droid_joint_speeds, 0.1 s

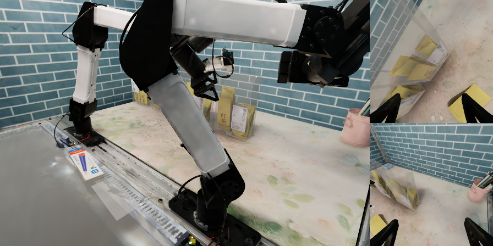R joints -40 60 54 -33 -65 -35, 288 -349 288, 83 48 -27, 49 -87 -2, 90. L joints -60 108 95 -40 -27 8, 302 -83 199, 66 -25 -71, -69 -57 -45, 85. Camera -292 -502 377, 67 63 -39, 68 -73 0

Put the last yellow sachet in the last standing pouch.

[0.00, 0.00, 0.00, 0.00, 0.00, 0.00, 0.02, 0.05, 0.25, 0.24, -0.47, 0.38, 0.33, 0.07]
